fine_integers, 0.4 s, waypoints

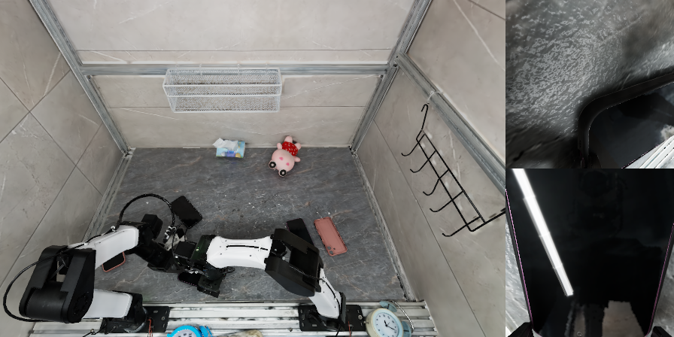R 111 58 26, -2 -2 -100, 95 -31 -1, 72. L 146 198 17, -19 -51 -84, -23 -81 55, 5. Camera -117 -57 888, 64 -1 -77, -1 -100 0
11064,5756,2604,25346,18470,-372,7199,14585,19823,1744,25423,-3713,-1617,539

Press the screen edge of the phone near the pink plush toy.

11099,5747,2587,25352,18469,-382,6454,14193,20297,-862,25901,-4265,-1616,0
